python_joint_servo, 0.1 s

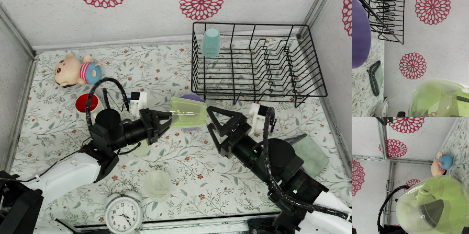R joints 40 42 25 13 3 86, 243 -101 269, 79 62 -5, 2 -10 -99, 93. L joints -33 88 35 45 35 -85, 293 -5 203, 35 -93 -10, 2 -10 99, 7. Camera -40 -3 835, 47 -1 -88, -7 -100 -2
right.servo_j([0.705, 0.737, 0.428, 0.220, 0.048, 1.499])
right.gripper.move(0.093)
left.servo_j([-0.571, 1.533, 0.616, 0.786, 0.619, -1.489])
left.gripper.move(0.007)

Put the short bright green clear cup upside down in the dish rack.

right.servo_j([0.782, 0.725, 0.395, 0.247, 0.165, 1.558])
left.servo_j([-0.559, 1.545, 0.603, 0.939, 0.598, -1.583])
left.gripper.move(0.000)
